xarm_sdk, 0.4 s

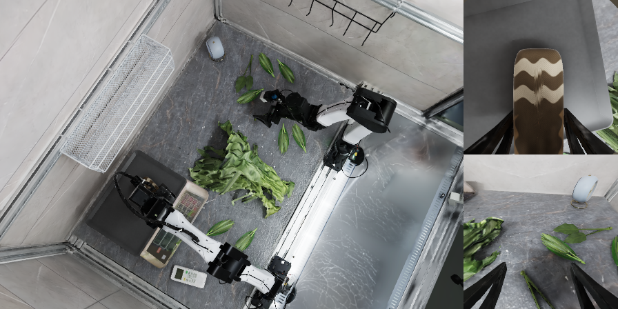R 371 -270 76, 88 11 -46, 12 -99 -1, 96. L 522 250 125, 35 -10 -93, -27 -96 1, 69. Camera 235 199 1312, 11 -19 -98, -86 -50 0
right.set_servo_cartesian([370.9, -270.5, 75.8, -178.5, -62.7, 5.6])
right.set_gripper_position(850)
left.set_servo_cartesian([521.9, 250.4, 125.1, 179.6, -21.3, -15.3])
left.set_gripper_position(613)

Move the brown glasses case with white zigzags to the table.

right.set_servo_cartesian([370.9, -270.5, 75.8, -178.5, -62.8, 5.6])
left.set_servo_cartesian([522.2, 251.2, 125.7, 179.9, -21.4, -15.5])
left.set_gripper_position(479)
